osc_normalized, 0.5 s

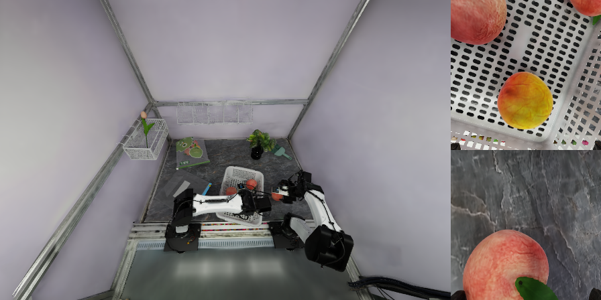R 191 -302 85, 35 29 -89, 94 -11 33, 90. L 97 -50 131, 32 -8 -94, 12 -99 12, 90. Camera -115 66 884, 64 -2 -77, -2 -100 0

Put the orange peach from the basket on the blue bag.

[0.070, 0.191, 0.242, -0.147, 0.055, 0.120, -1.00, 0.038, -0.005, -0.242, -0.008, 0.001, 0.004, -1.00]
